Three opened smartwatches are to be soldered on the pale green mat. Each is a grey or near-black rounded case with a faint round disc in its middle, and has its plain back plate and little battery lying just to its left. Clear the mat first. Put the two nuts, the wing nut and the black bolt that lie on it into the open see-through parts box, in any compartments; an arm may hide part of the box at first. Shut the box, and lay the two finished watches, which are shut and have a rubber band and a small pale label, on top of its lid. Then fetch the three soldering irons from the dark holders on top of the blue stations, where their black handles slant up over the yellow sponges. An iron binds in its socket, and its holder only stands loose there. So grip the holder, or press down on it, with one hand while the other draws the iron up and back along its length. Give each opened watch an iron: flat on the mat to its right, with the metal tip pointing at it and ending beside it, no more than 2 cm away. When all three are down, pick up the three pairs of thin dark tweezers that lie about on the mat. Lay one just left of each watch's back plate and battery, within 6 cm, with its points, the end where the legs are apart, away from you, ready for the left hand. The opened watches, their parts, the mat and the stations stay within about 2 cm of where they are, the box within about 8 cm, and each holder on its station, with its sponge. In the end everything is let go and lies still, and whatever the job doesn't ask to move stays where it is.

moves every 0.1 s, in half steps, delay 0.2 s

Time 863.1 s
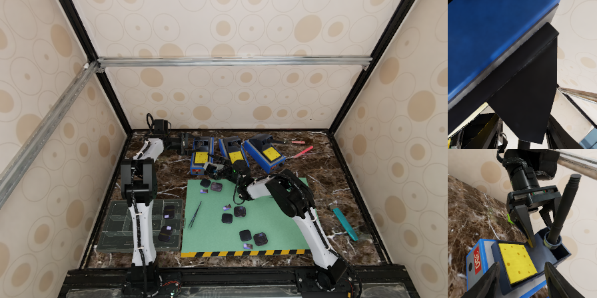C551 R479700396418501557542435563051 L471695416587538531503432573049

R512366509533502527500
R512364507533502527500
R512364509533502527500
R512366507533502527500
R512368507531502526500
R511376506529502526500
R508396503526502522500
R506434500518502515500
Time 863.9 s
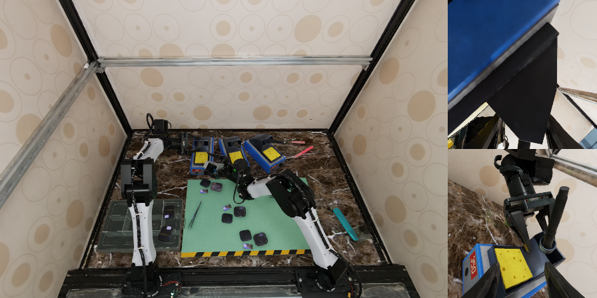C551 R478695396417497556544434561051 L471695416587538531503432573049

R506476500509502510500
R506502502
R503510503
R503516503
R503520503
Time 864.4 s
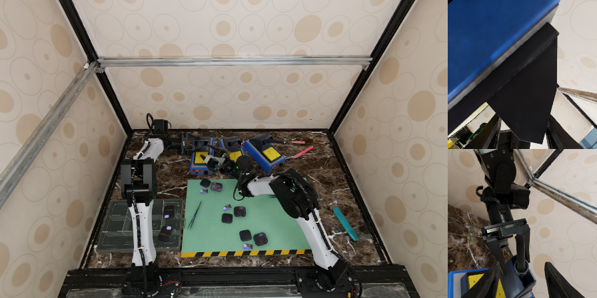C551 R479681396418482555550432553051 L471695416587538531503432573049

R501522503495500496500
R499522502495500496500
R499522502495500496500
R499522502495500496500
R497520501495500496500
R497520501495500496500
R491528507491500495500
R484536513489500494500
R476530519489500494500
R469514520493500495500
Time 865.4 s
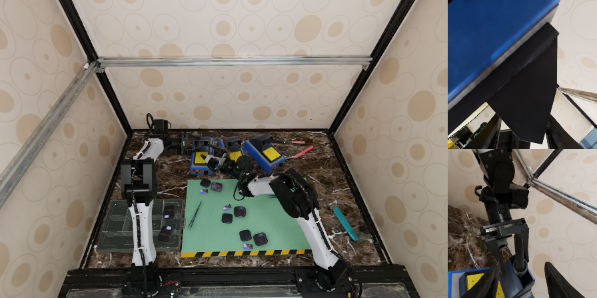C551 R479683396419483556550432553051 L471695416587538531503432573049

R468494518
R468484518
R471486515502502501500
R471490509
R476498502
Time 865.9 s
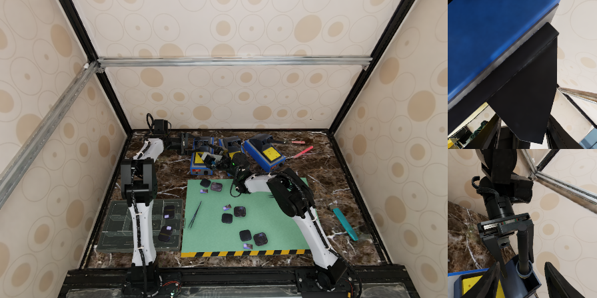C551 R475684401419486556549433555051 L471695416587538531503432573049

R478500496
R481496493
R485494494
R485494494
R485492494
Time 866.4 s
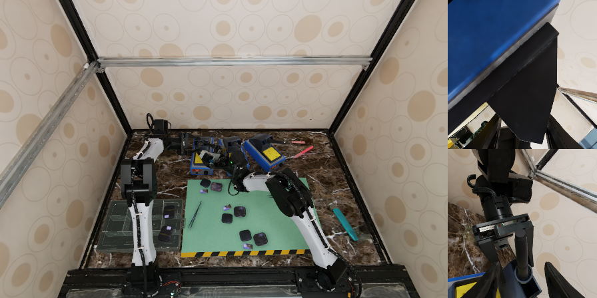C551 R474684402419487557550433555051 L471695416587538531503432573049

R487494495
R492498497
hold
hold
hold
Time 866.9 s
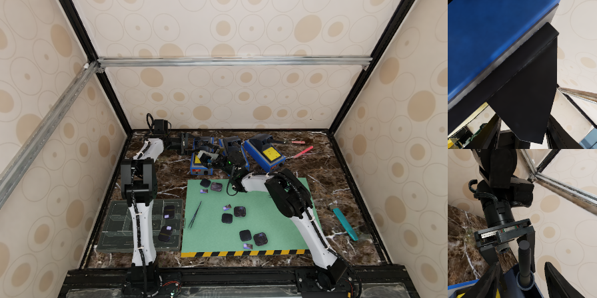C551 R472683402419486556550433555051 L471695416587538531503432573049

hold
hold
hold
R497494503500500500493
R492492504498500499493
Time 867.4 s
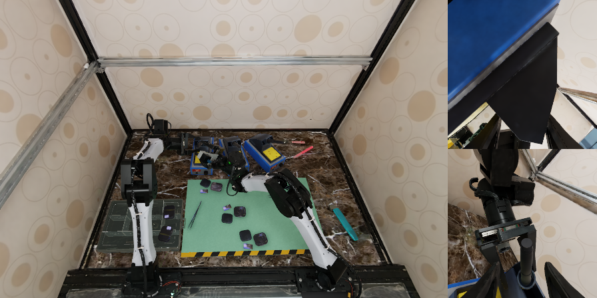C551 R472684402419487557549432555051 L471695416587538531503432573049

R490486505500500500495
R489482502
R489488500
R492496497
R493500495
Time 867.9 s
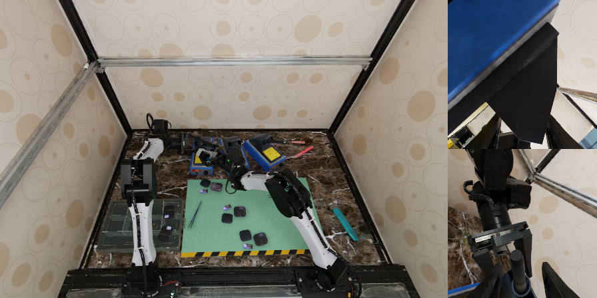C551 R471681403419486557550432554045 L471695416587538531503432573049

R496500494
R496498494
R496498494
R496498494
R497498497
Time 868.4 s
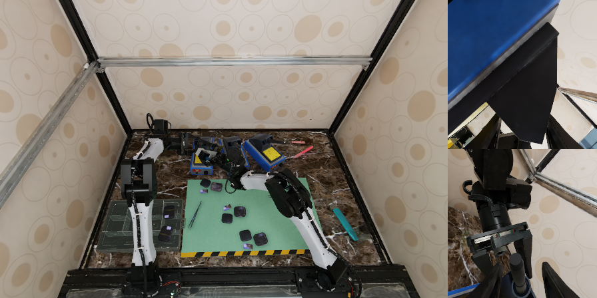C551 R470681403419487557550432554045 L471695416587538531503432573049

hold
hold
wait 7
R502498501501500503493 L501514503
R502498501503500503493 L500526504502500501500
R502498501503500503460 L501534503
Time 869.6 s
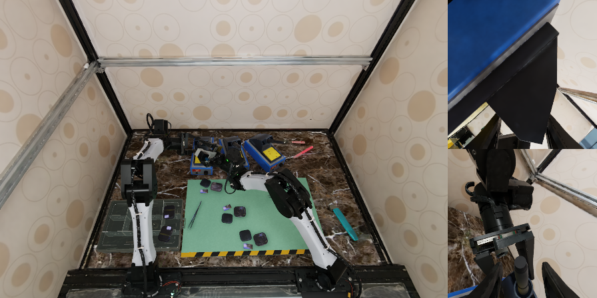C551 R470681402419487557549432555043 L471695416587538531503432573049

R502496501503500503462 L501540503
R503496499503500503483 L500536500
R503494499505500504488 L501534498
R496490494506498507488 L499534497491498501500
R492486488506496507488 L499534497491498501500
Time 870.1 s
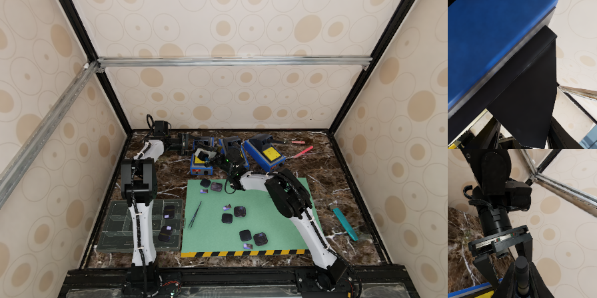C551 R470681402419487557549432555013 L471697417588536532504429570050

R485480484508494507490 L500534496491498501500
R479476477507494509490 L500532496491498501500
R476470468507494509490 L500532496489498500500
R472462460507494509490 L500530496489498502500
R481452442506496507490 L500530496489498502500
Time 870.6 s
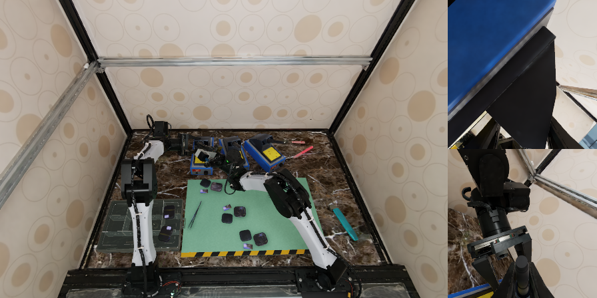C551 R470681402419485557551433554013 L471697417588535532504428569050

R492440424505496504490 L500530496489498502500
R502422396502494501490 L500528496489498500500
R505402376501490498490 L494526500493498502500
R496400379502488501490 L492524505496496505500
R494408400502492501490 L489524507498496506500
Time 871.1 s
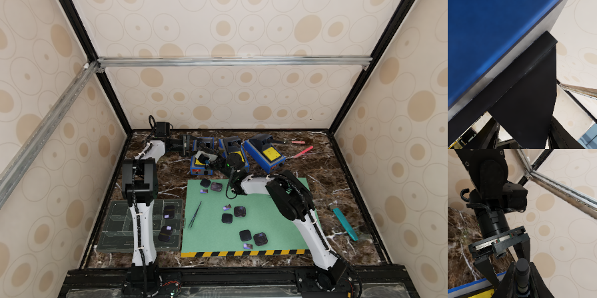C551 R472679397423487562553433552013 L473697415589535529504430572051

R503430418494496500490 L490526505496496505500
R511444419485498499490 L490526503494496504500
R534470419465500498490 L490516498492496505500
R554490422446500497490 L491504495492496505500
R595516422423506495490 L489478494494496504500
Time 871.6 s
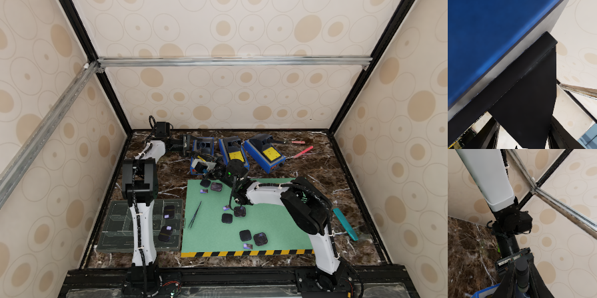C551 R471667378419489558549434557013 L473697415589535529504430572051

R625536423407510493490 L490454492496496505500
R644548421398518494490 L490446492499496504500
R652554424393522496490 L490438492
R650564430392530498490 L490438492
R649578432390536498490 L492440493
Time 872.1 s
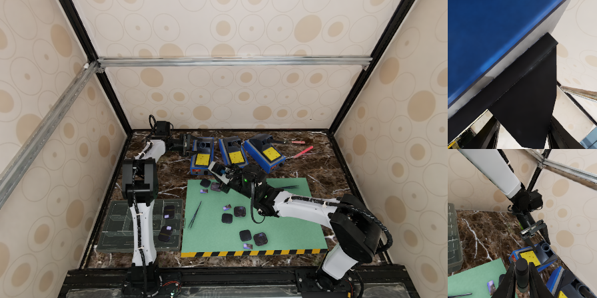C551 R489667361422517560551464578013 L473697415588537529504432573051

R639586426391540496490 L492440493
R634588422393544496490 L494440493505500498500
R628586419394548497490 L494440493505500498500
R624582420396550498490 L494440493507500498500
R617574422399554501490 L496442494508502496500
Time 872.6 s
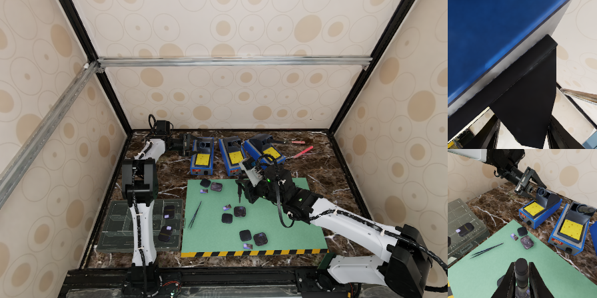C551 R515672351435549557570511571013 L472697415587539530505433575051

R610564421403556502490 L500446496510504495500
R604550426408560506490 L508454503515506495500
R600540426414562509490 L514458507517506494500
R598542425417564510490 L514462507517506494500
R595544422419566511490 L512468507515506495500
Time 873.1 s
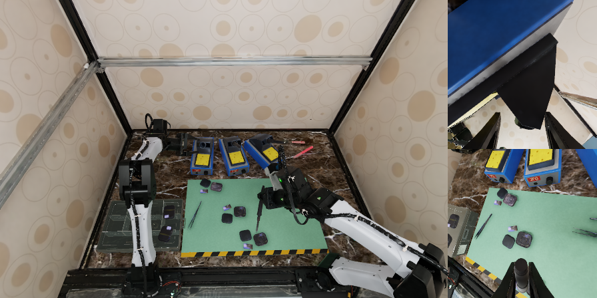C551 R536684342452577543588540526013 L470694413586542530503438578051

R592546423421570511490 L509480505512504496500
R591552421423572512490 L505490504508502496500
R590558418426574511490 L504498501
R589564416426576511490 L503504499
R583564414427576512490 L501508496
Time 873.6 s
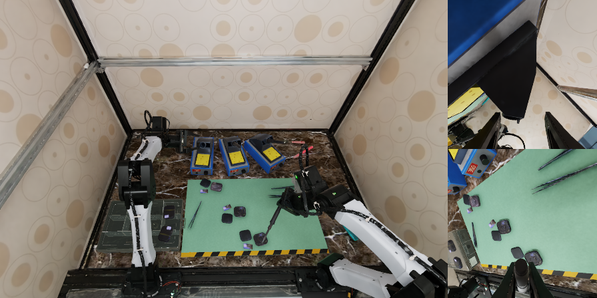C551 R554690336463588529583546467013 L470689414587538532503431573051

R579562414431578513490 L502512494
R577560413434578512490 L502512494
R574558415436578512490 L501508496
R568558425442574513490
R562558431446572514490
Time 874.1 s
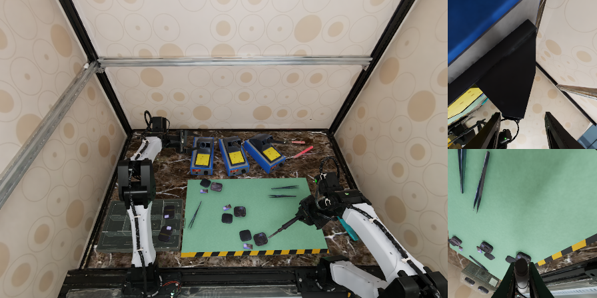C551 R573700329470594517548530417013 L471690414587537532503431573051

R543564441454558515490
R530568449463546514490
R505572453472526513490
R491574454476516512490
R479564452478506513490
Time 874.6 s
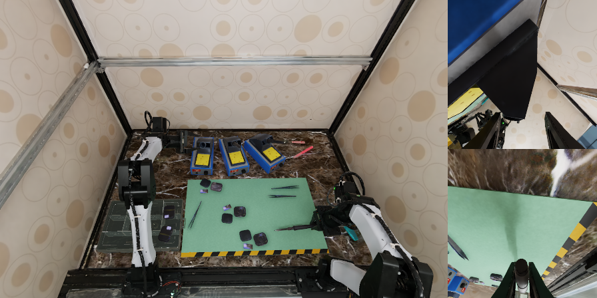C551 R587712324472596508507511401013 L471690414587537531503432573051

R478552451478504513490
R479530458483504511490
R480516461485504512490
R480506463485502512490
R481504459485502512490
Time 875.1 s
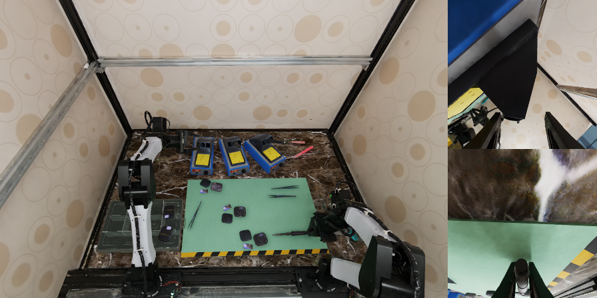C551 R587722322471596505503506400013 L471690414587537531503432573051

R480504456483502511490
R480504456482502513490
R481502459483502511490
R485500467486500508490
R490500475490500505490
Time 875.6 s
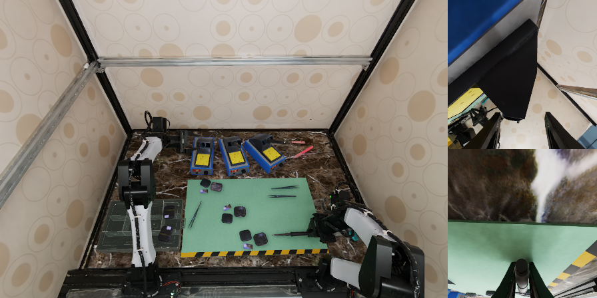C551 R586723320469595504502505400013 L471690414587537531503432573051

R495498483493500502490
R497498490
hold
hold
hold
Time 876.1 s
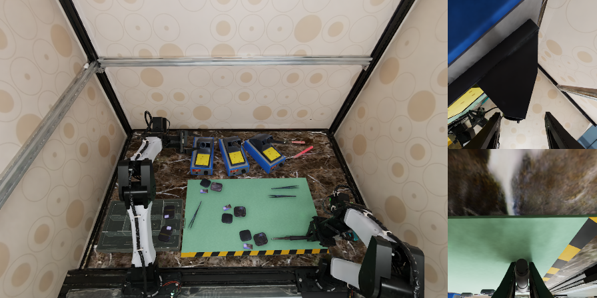C551 R584723317467594499502499400013 L471690414587537531503432573051

hold
R501502503500500500519
R502502501500500500519
R501502503500500500516
hold
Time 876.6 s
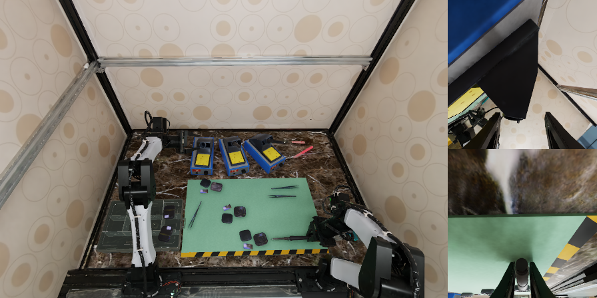C551 R584723317467594499502499400022 L471690414587537531503432573051

hold
hold
L489486494
L480472486
R503480503 L486458480516500514469
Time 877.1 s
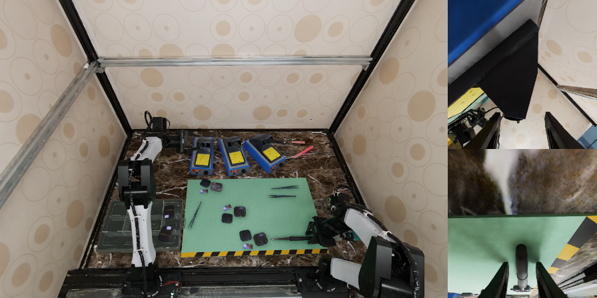C551 R584723316466594498502499400030 L471690414587537531503432573051

R505458504 L498450476533502527469
R502414507504498501518 L521458478558502545484
R498376510505498504518 L540472483574502559500
R463368531512482509509 L568494495588506569479
R428378544516466514500 L578502514598508575479
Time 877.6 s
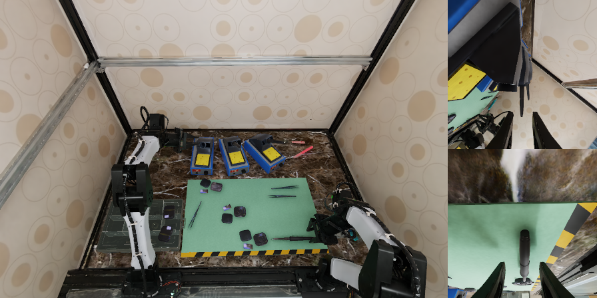C551 R585716318467594500501501400043 L471681408582544537513423562021

R399390559522450517500 L577506529607506574494
R392392573525450518500 L576502537611504573500
R394394591530452517500 L580508536602504564500
R394394602534456519500 L587510536595506554500
R395402610534460519500 L580532538576506541500
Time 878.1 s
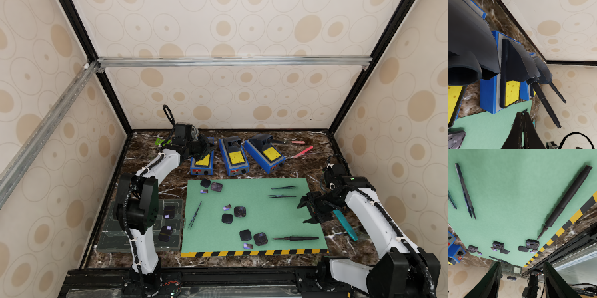C551 R570693331460591505528517405047 L492684402567552553553417514000

R393408616535462520500 L573558540560504533500
R393418627537466522500 L550572542540502523500
R393424633538468523500 L533584538525498520500
R395430638538472523500 L512558532517496513500
R395432638538474525500 L503528527515496506500
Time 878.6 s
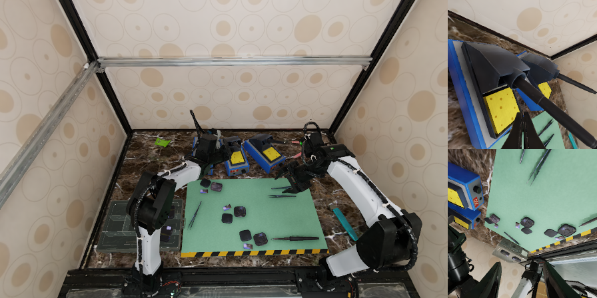C551 R550677354449585508546535419047 L510691402562546563570431481000

R392428648545474527500 L500514523514496503500
R391424656551474530500 L501516522510498502500
R402440656555476531500 L500520517508498501500
R415456650555480531500 L500520517508498501500
R451506614542486524500 L501520515
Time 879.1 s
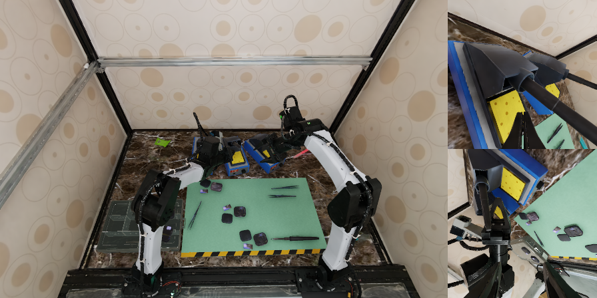C551 R531669383436575516550556434047 L511694404560545566573435479000

R477538590531490520500 L498516510
R494540562524494515500 L498508506
R501534549519496511500
R501508539520496510500 L499496502
R495488530521496508500
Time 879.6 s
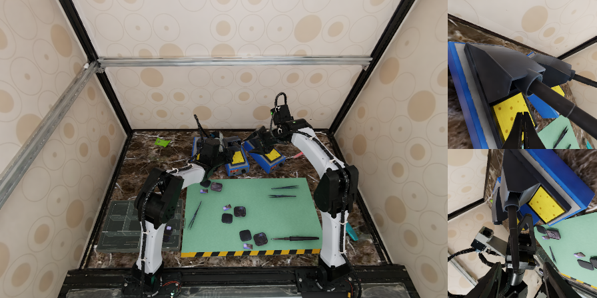C551 R525678398428567520547568443047 L511697406559544568573436477000

R492478523519496507500
R493480519517496506500
R494482517515496506500
R494482515515496506500
R495484513513496505500
